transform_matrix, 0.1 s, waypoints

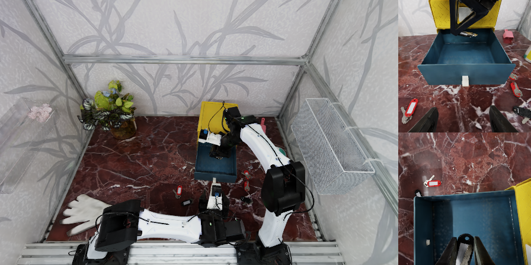R 357 -121 183, 6 52 -85, 99 -17 -3, 23. L 189 -119 146, 93 -7 -35, -8 -100 -1, 65. Camera -108 -49 898, 63 -1 -78, 0 -100 1
right matrix: 0.159 0.986 0.057 0.357 0.838 -0.165 0.520 -0.121 0.522 -0.035 -0.852 0.183; gripper: 0.023
left matrix: 0.347 -0.082 0.934 0.189 -0.039 -0.997 -0.073 -0.119 0.937 -0.011 -0.349 0.146; gripper: 0.065

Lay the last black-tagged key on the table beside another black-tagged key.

right matrix: 0.136 0.987 0.089 0.357 0.823 -0.163 0.544 -0.120 0.551 -0.001 -0.834 0.199; gripper: 0.018
left matrix: 0.349 -0.084 0.933 0.189 -0.040 -0.996 -0.075 -0.119 0.936 -0.011 -0.351 0.147; gripper: 0.064
